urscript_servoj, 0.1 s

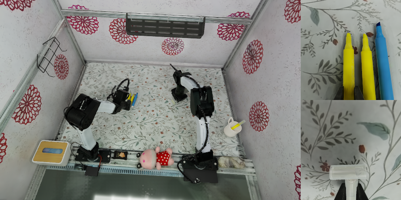R joints 14 132 102 -63 -1 69, 418 -190 17, -2 0 -100, -81 -59 2, 14. L joints -24 103 42 9 -8 -9, 374 166 16, 62 -12 -78, -20 -98 -1, 14. Camera -193 -28 983, 53 3 -85, 6 -100 1
servoj([0.2460, 2.3020, 1.7795, -1.1021, -0.0233, 1.2052]) # right
rq_move(216) # right
servoj([-0.4150, 1.8054, 0.7279, 0.1638, -0.1429, -0.1645]) # left
rq_move(217) # left

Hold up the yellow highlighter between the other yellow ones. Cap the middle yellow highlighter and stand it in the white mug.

servoj([0.2556, 2.1752, 1.7281, -1.0648, -0.0548, 1.2199]) # right
rq_move(255) # right
servoj([-0.4123, 1.7536, 0.7492, 0.0944, -0.1335, -0.1639]) # left
rq_move(255) # left
